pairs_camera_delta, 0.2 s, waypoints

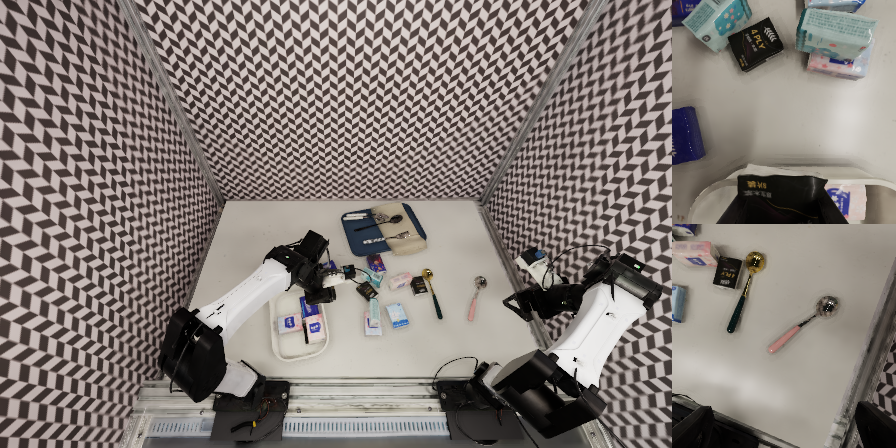R 468 181 690, -19 22 96, 92 -29 25, 89. L -23 202 801, 40 51 76, 20 76 -61, 34. Camera 885, -1 -63 -77

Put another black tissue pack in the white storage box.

R: position x=+0 y=+0 z=+0 rotation rx=+0.1 ry=-0.1 rz=+0.0 | L: position x=-80 y=+28 z=-19 rotation rx=-1.4 ry=-0.7 rz=+0.8 grip=-11
